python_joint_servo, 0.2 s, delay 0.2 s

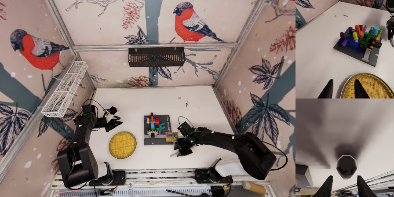R joints 37 81 33 -33 -24 109, 136 -117 27, -14 41 -90, -94 -33 0, 35. L joints 17 77 53 -50 58 72, 284 242 184, 38 -77 -52, -90 -44 0, 32. Camera -119 63 883, 64 0 -77, -2 -100 -1
right.servo_j([0.640, 1.410, 0.575, -0.576, -0.417, 1.908])
right.gripper.move(0.035)
left.servo_j([0.289, 1.350, 0.921, -0.877, 1.014, 1.264])
left.gripper.move(0.032)

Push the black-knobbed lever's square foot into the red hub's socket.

right.servo_j([0.665, 1.446, 0.551, -0.514, -0.405, 1.924])
